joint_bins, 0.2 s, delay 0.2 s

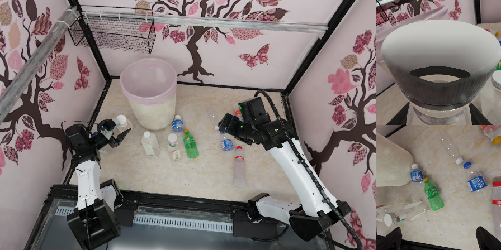R joints 30 69 81 -67 -1 45, 249 -153 292, 50 32 -81, -13 -89 -43, 85. L joints 31 46 25 -5 65 43, 265 290 223, 81 -56 -18, -59 -74 -33, 57. Camera -156 -14 935, 54 3 -84, 9 -100 2

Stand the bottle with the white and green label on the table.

127 127 127 129 128 128 243 132 147 120 137 126 132 46
